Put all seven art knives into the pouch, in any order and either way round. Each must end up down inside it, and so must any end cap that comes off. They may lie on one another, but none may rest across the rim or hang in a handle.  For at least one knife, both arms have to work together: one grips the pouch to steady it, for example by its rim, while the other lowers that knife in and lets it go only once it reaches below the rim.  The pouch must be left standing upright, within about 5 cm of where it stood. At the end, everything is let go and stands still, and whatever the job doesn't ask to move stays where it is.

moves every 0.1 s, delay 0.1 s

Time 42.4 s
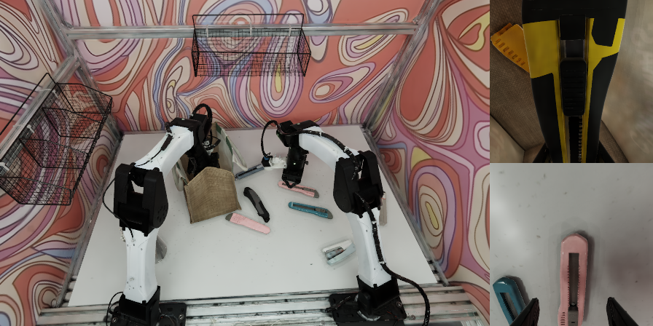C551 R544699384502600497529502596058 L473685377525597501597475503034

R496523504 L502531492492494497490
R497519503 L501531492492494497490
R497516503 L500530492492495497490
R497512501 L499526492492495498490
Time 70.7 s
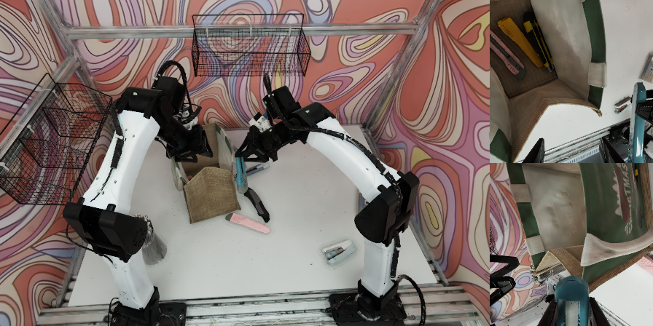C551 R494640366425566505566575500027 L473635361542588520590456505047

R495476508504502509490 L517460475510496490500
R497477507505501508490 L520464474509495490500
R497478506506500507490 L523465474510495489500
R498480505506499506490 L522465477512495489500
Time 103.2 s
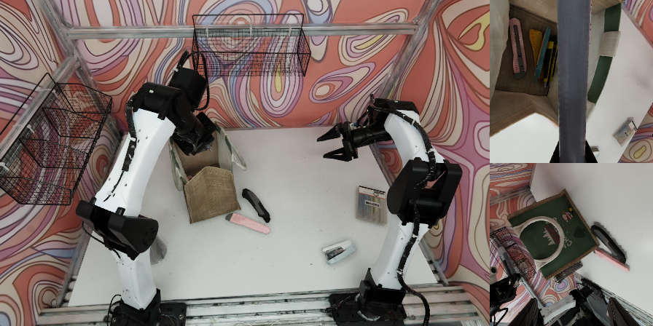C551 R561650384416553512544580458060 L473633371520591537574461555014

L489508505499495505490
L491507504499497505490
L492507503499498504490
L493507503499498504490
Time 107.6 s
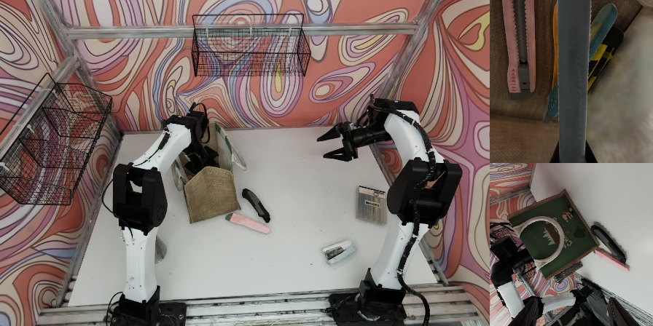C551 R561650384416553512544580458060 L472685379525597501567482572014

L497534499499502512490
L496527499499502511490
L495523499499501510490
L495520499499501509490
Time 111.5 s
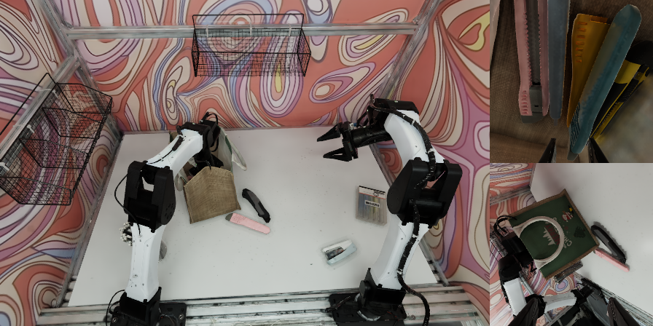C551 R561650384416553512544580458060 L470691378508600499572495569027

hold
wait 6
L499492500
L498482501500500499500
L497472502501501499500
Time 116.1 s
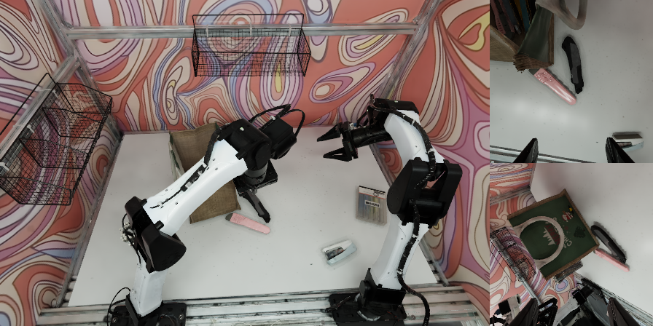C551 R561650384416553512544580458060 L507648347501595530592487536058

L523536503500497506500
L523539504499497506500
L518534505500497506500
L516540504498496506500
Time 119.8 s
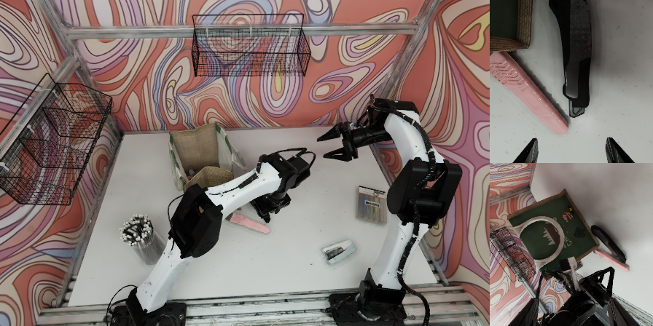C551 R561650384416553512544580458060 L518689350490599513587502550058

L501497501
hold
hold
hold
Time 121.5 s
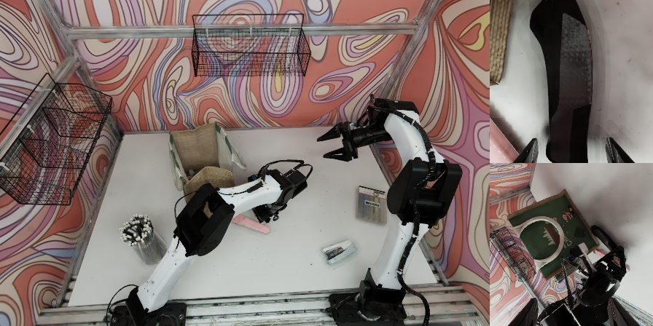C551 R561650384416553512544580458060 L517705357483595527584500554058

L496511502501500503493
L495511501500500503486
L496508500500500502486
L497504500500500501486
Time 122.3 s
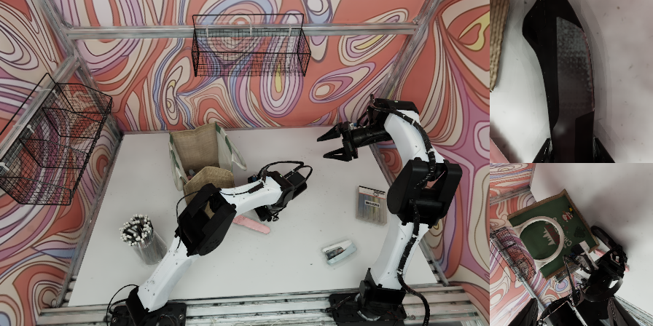C551 R561650384416553512544580458060 L516707358482594529584500554034

L498503497498500501493
R495504496504497498500 L498492497498500501493
R491508492507494496500 L497481497
R486512486512491494500 L503468493499502501490
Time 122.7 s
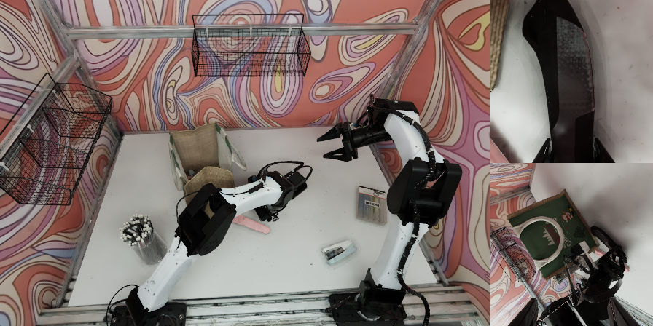C551 R561651384416553512544580458060 L516707358481594528584501554034

R482510483517488492500 L511455490501505500490
R483503485518488492500 L518453492503506497490
R485501489519489492493 L523448491504509496490
R487505490519489492493 L525443488505513496490
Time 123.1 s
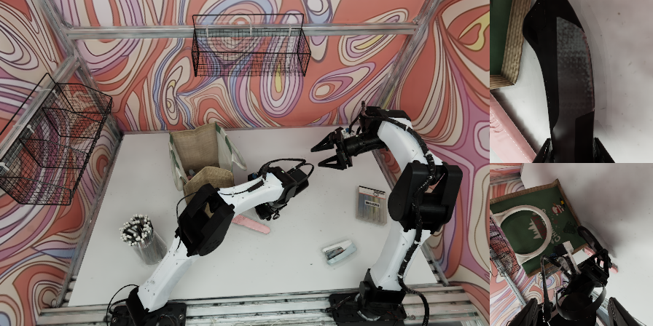C551 R556656379417556508551581470059 L516702356479594526585505553034

R486509487518489492487 L528435489507515495490
R485509487519488492490 L525430492508517494490
R485508488519488491495 L520424495509518494490
R485507489520488492500 L516420499509518493490
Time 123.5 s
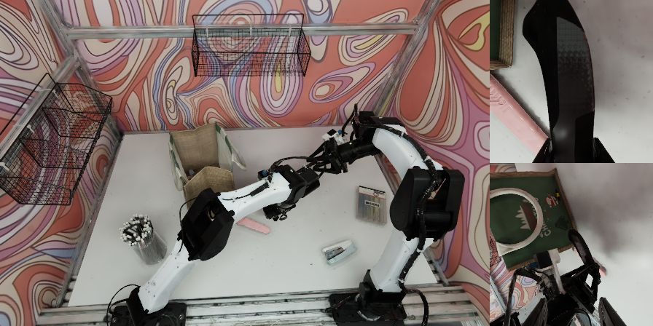C551 R552660374420559507558580486045 L522693353482594529591504541034

R485507489520488492500 L510417503510518492490
R486508488520488492500 L505417504510518492490
R486508490519488492500 L501420504510518493490
R486509489520488491500 L496421507510517492490
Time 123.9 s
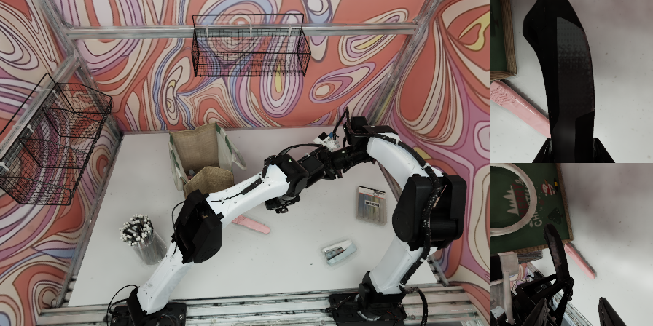C551 R547664369422563507563578504044 L524678354490593534596500527034

R485510489521487491500 L492423510510516492490
R487509490519489492500 L489429511509514492490
R486508491520489492500 L487430512509513491490
R486509491521488492500 L485431510508513490490
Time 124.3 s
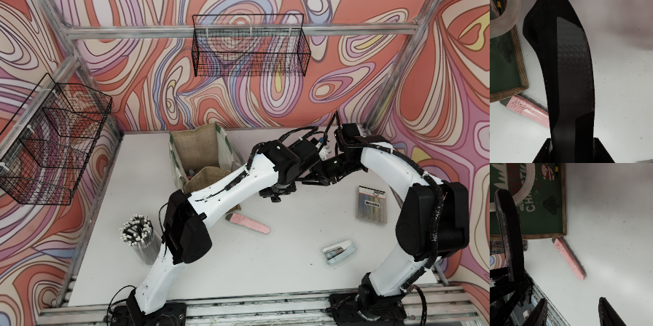C551 R542668363426567507566571525044 L519664357496592539599498513034

R487508491519489493500 L486435508508512490490
R486508492520489493500 L483434509508512489490
R486508492521489493500 L480434510508512489490
R487508492519489493500 L482438508508511489490
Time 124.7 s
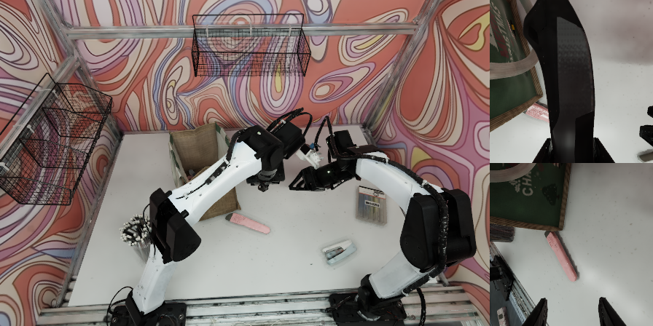C551 R538672359429570508566563540044 L512656360500592539600497506034

R486507493520489493500 L479440509509511490490
R486508494521489493500 L477442509509512490490
R487508493519490494500 L479445508509511490490
R487507493520489494500 L475449509508511491490
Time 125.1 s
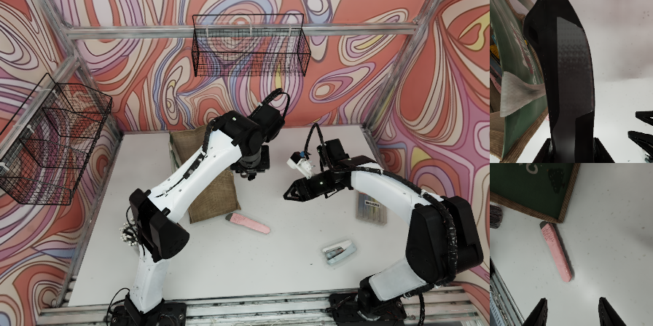C551 R534676354432573509564553556044 L503648364506592539600494500034

R486507494521489494500 L473451510508512492490
R487507494520490494500 L476454509508511492490
R486507494520489494500 L474455510509511492490
R486507495521489494500 L472456510509511492490
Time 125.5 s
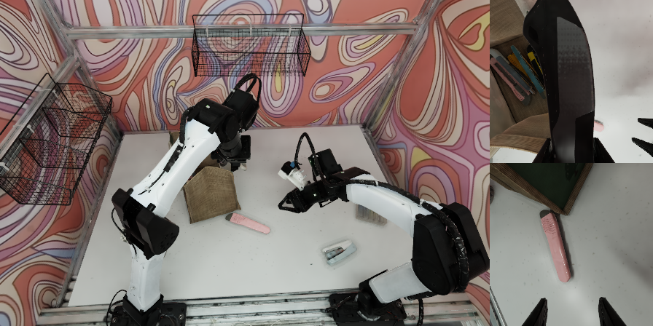C551 R530681348435575512558539571044 L490644370508593537600493494034

R487506495520490495500 L476458508510511492490
R487505495519491495500 L476460508510511492490
R489503498518492496500 L480463507510511493490
R489502499517493497500 L483466506509510493490
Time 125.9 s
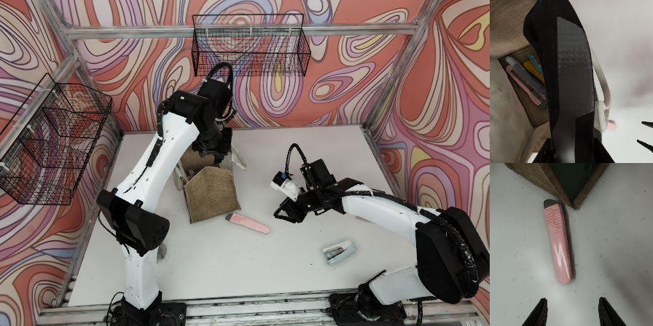C551 R526684344437577514552527581044 L480641373512593536599491490034

R491501500516494497500 L486469505509509494490
R493499501514495498500 L492469503510508494490
R492498501513495498500 L500468501510508494490
R492499500513496499500 L506468499510506494490
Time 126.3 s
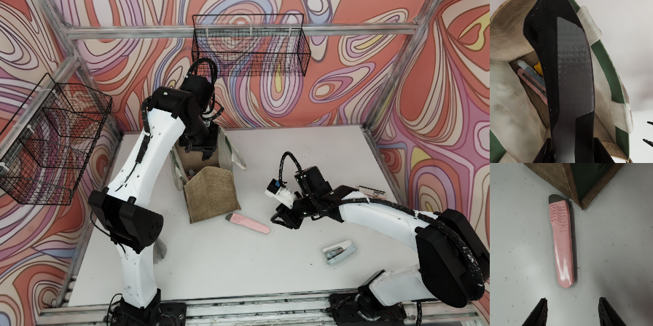C551 R524687342439577518547517587044 L473641376513593534599491486034

R492500499512495499500 L508468498511505494490
R493500498512496499500 L508467499511504494490
R493498500512496499500 L508467500511504494490
R492498500512496499500 L508467500511504494490
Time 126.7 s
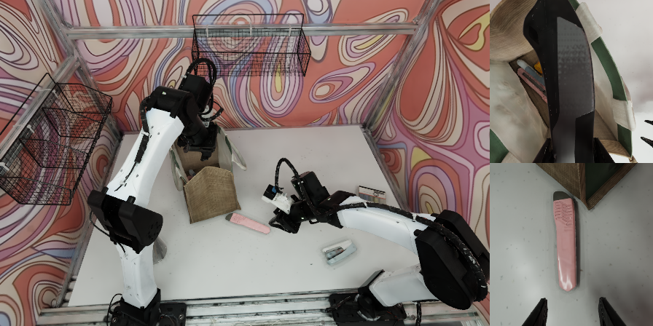C551 R522689340440577519543511590044 L473641375514593533598491485034

R492497500511496499500 L507469500511503494490
R494496502509498500500 L505475500509502495490
R496495503507499501500 L504485502506501497490
R498495504506500501500 L503497503
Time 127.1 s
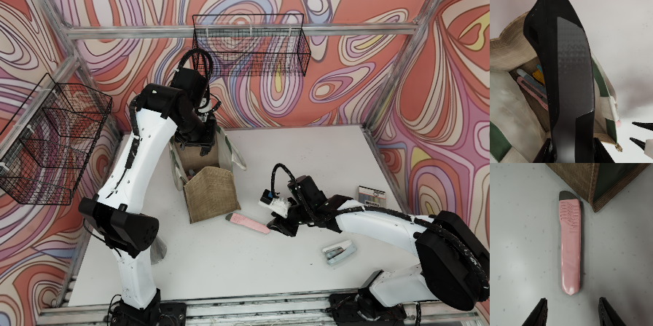C551 R521690339440577521539505592044 L473633374519589541598488481034

R498495503505500501500 L503505504
R498495503505500501500 L502507503
R498495502505500501500 L502507502
R498496502504500501500 L502507502
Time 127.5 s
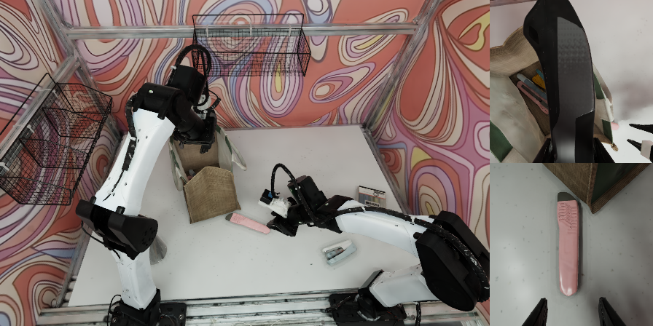C551 R521689340440577523539503592044 L474631375520588544597487481034

R499497502503500501500 L502507502
R499498502 L501506502
L500504501
hold
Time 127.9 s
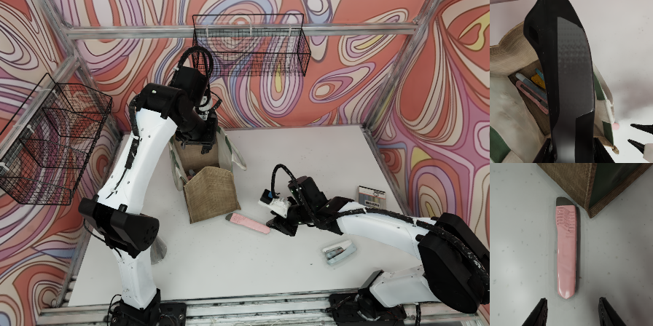C551 R520688340440576525539501592044 L474633375520589542597487481034

hold
hold
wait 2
R493508500497500495514
R486516501495501490514
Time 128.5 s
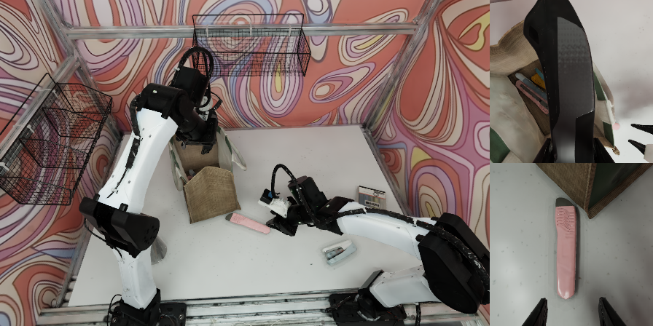C551 R520688340440576525539500592047 L474633376520589542597487481034

R480527503492501485507
R479534506491504483500
R487538506493505486500
R493540505495505491500
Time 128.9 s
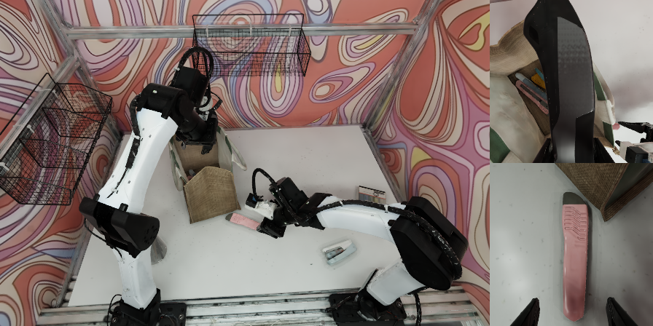C551 R512696340449584520536500593058 L474633376520589542597487481034

R499534505497505495500
R497528507498504498500
R497519505499503499500
R499513503499503499500
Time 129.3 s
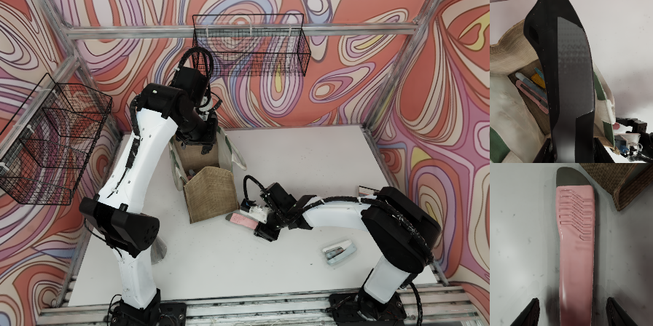C551 R511705341455587519538499592058 L474633375520589542597488481034

R500509501498503499500
R501508500498502499500
R502509499497502499493
R502509498497502499493
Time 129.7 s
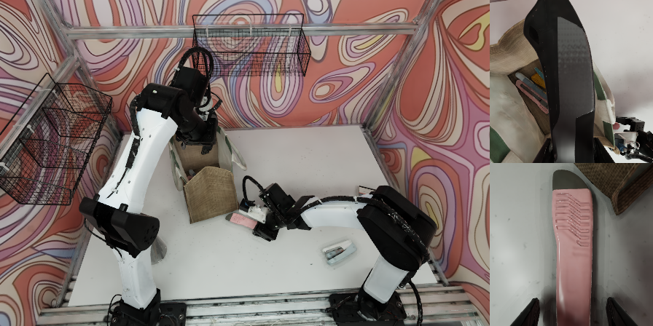C551 R510706342454586520539499592055 L474633375520589542597488481034

R503508498497502498486
R502505499498501499486
R502503499499501499486
R502503499499500499486
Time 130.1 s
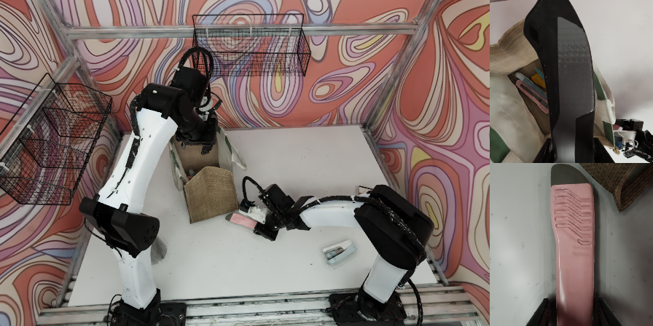C551 R510707342455587520540500592038 L474633375520589542597488481034

R502503499499500499486
R502503499499500499486
R503503499499500499486
R503503499499500498493
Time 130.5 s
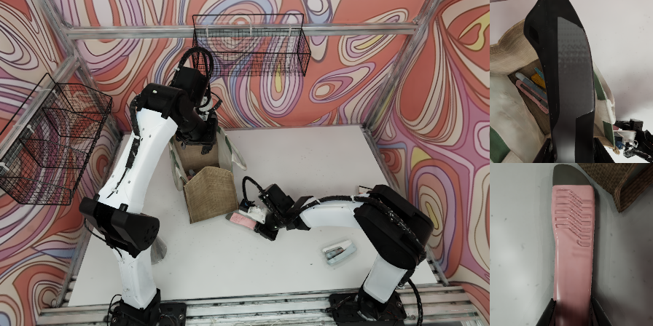C551 R510707342454587520540500592028 L474633375520589542597488481034

R502503498499500498493
R503491498499500498493 L499503501498498497490
R504480498 L498506502496495495490
R504465494499499501490 L498508502495494493490
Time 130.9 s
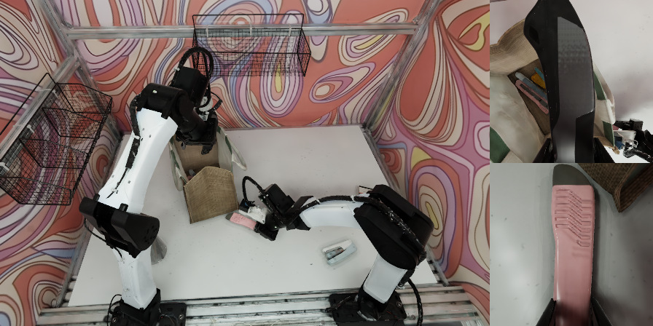C551 R510707342455587519540501592028 L475633375520589542597487481034

R504453489499497504490 L497511503494492493490
R501444490501496507490 L497512504493492493490
R495438491502495511490 L498512504494492492490
R494437492501494514490 L499513505493492492490
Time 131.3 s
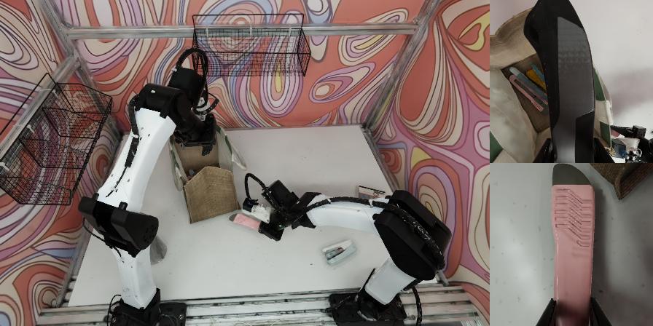C551 R514699338457589516540503592028 L474635375523589539597481487034

R494443493501494514490 L499514505493493493490
R495441494500494516490 L499513505493492492490
R495438494500493517490 L499516506493492492490
R494447495501494515490 L500516505493493494490
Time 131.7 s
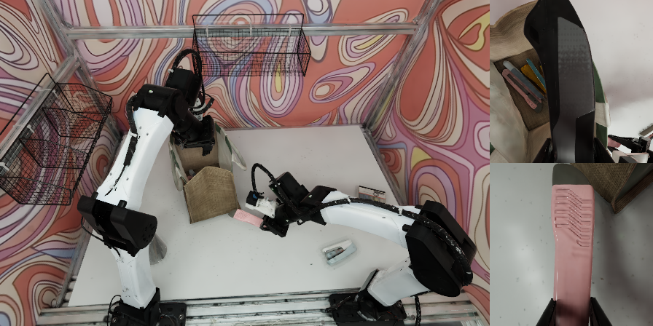C551 R515687335449585512537509592028 L473636376526589537596474495034

R493446497501494516490 L500516506493493493490
R494446496501494517490 L501515506493493493490
R495443499500495518490 L500518507492492492490
R495439500501495519490 L500521507491491492490
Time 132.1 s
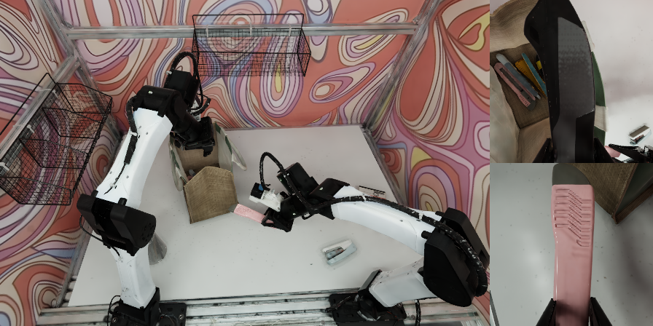C551 R515678335441581508535516592028 L473638376530589535595468502034

R494440500502495519490 L501522507490491492490
R495442500501495519490 L502522508490491492490
R496444502501496518490 L502523508490491492490
R496444504501497518490 L502525508490491492490
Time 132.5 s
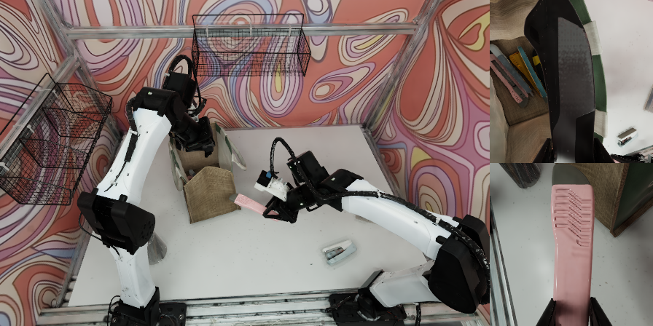C551 R515666337431573504533525591028 L473641378534589532591461512034

R496445506501498518490 L502526508489491492490
R497447507500498518490 L502525508490491492490
R497449510499499518490 L502525508489490493490
R496452513498500517490 L502526507489490493490
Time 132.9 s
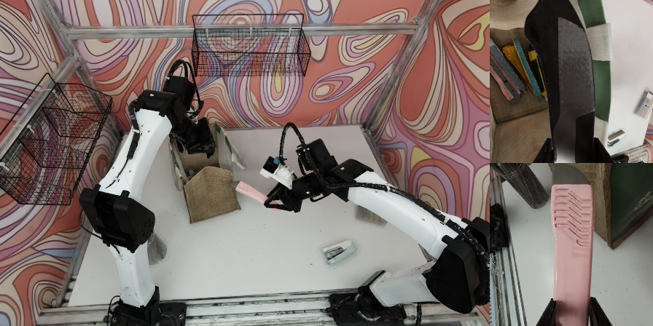C551 R516656340424564504531532590028 L474645379537588529587456522034

R495457515497500516490 L502527506489490493490
R495460517496501515490 L501529505488490493490
R495460521495502515490 L500532505487489493490
R494459524495502515490 L500534505486488493490
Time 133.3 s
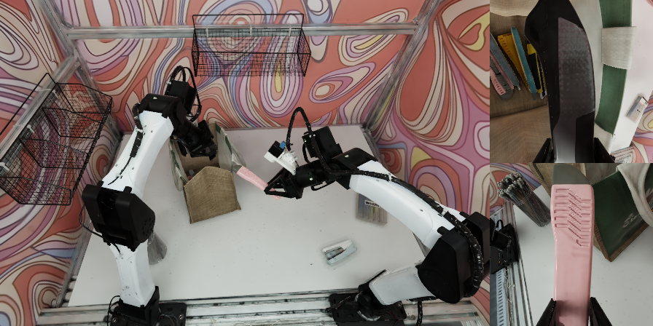C551 R515651346419558503532540586028 L474649379540588526583454532034

R492459529494503515490 L499538503485487493490
R491459532493503515490 L499540501484486494490
R488460534492503515490 L498539500485487495490
R486461536492503515490 L498537501486488496490
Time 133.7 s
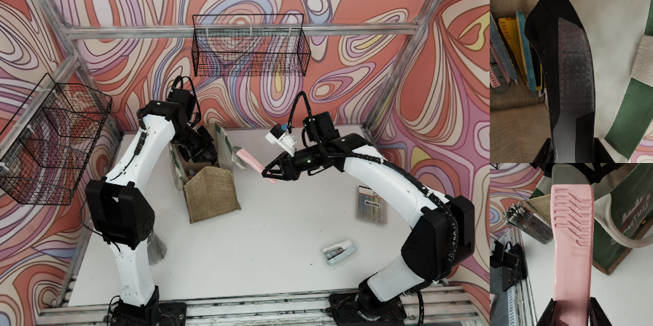C551 R513646358414552503534551579028 L474656380542589521576454546034

R488465525495502513490 L498531501489491497490
R487465525496502513490 L498532501489491498490
R485463529496502513490 L498535500489491499490
R484461534497502513490 L499537500489492500490
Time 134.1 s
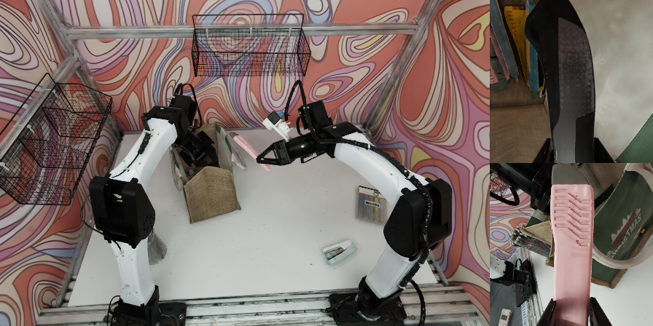C551 R509643367411546502535563570028 L474662380542589518570456555034

R489466524499501511490 L499542501488492501490
R495470509502500509490 L500542501489492502490
R498471500504499507490 L500541500489492503490
R498471499506498507490 L499534499491494503490
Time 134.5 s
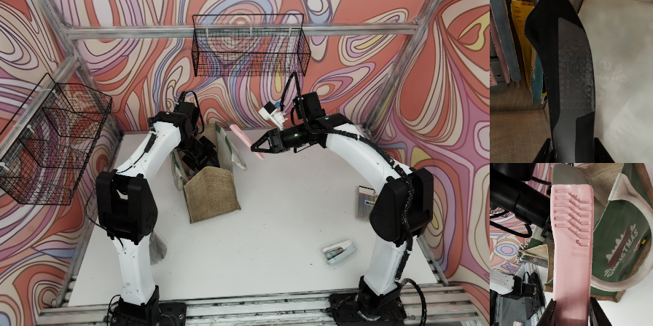C551 R506641375410543502535569563028 L474670381541590515566460563034

R499471499507498507490 L499530499493494503490
R499471499508497507490 L499528498493495504490
R499473499508498506490 L499528497493496504490
R500477499507498504490 L499528497493496504490
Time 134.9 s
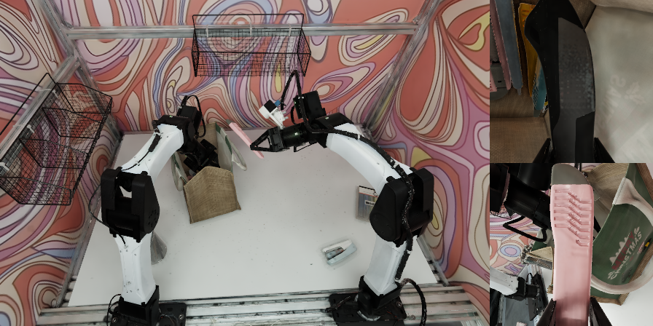C551 R505638375408540502531570564028 L474675382538591514564463568034

R501484498505499502490 L499528497494496504490
R501489497503500501490 L499527496494496504490
R502495497 L499528495493496504490
L499526495493497503490
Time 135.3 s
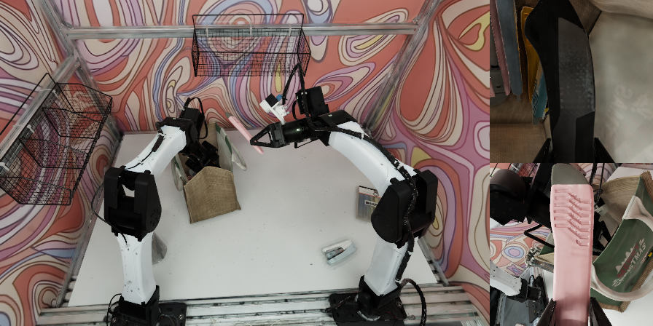C551 R505633375407537503529568568028 L474678383536592515562464570034

R500504500 L498524494493498503490
R500507501 L498521493494498502490
R500507501 L498520492494499502490
R500507501 L498519492494499502490
